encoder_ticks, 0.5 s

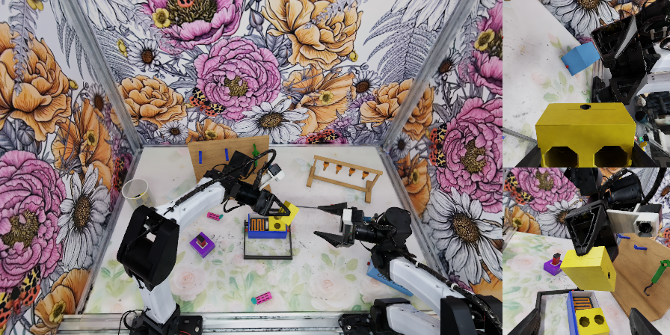R joints 2 64 17 47 -73 -14, 229 -135 222, 26 97 0, 93 -25 26, 69. L joints -30 102 78 -32 65 1, 269 -32 214, -26 -90 -36, -66 -10 74, 62. Camera -134 67 880, 65 -1 -76, -1 -100 0
2070,2776,2240,2585,1222,1891,69,1704,3211,2932,1688,2792,2057,62

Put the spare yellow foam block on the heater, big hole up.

2070,2776,2240,2585,1222,1892,70,1717,3341,3153,1269,2593,2470,51
